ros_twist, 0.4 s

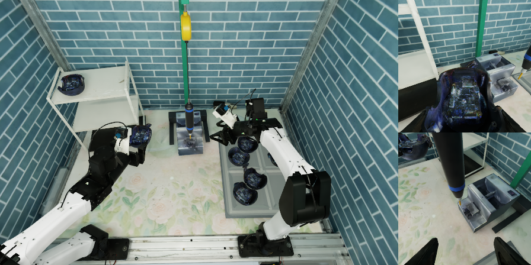R 373 -132 252, 36 77 -53, 90 -44 -3, 70. L 323 176 254, 93 -28 -24, -30 -96 -1, 76. Camera -148 -47 896, 62 -2 -78, -2 -100 1

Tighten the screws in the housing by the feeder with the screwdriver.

right_twist: {linear: {x: 0.030, y: 0.096, z: 0.056}, angular: {x: 0.33, y: -0.14, z: 0.09}}
right_gripper: {position: 0.070}
left_twist: {linear: {x: -0.028, y: -0.070, z: -0.095}, angular: {x: -0.01, y: 0.00, z: -0.50}}
left_gripper: {position: 0.064}
